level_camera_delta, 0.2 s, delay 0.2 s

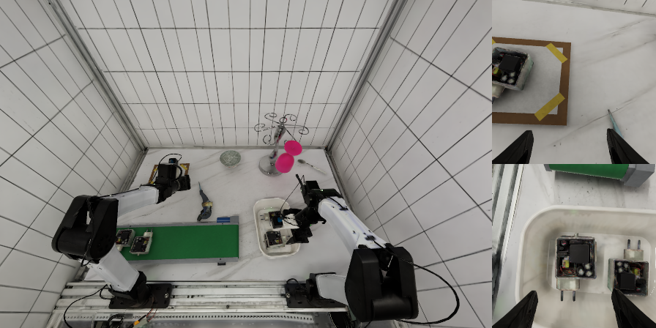R 152 698 247, -47 88 -9, -17 1 99, 77. L -319 725 505, -3 71 70, 100 -5 9, 70. Camera 800, 0 76 65, 100 0 0

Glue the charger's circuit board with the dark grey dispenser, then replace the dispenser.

R500500500500500500501 L546484473484474498491
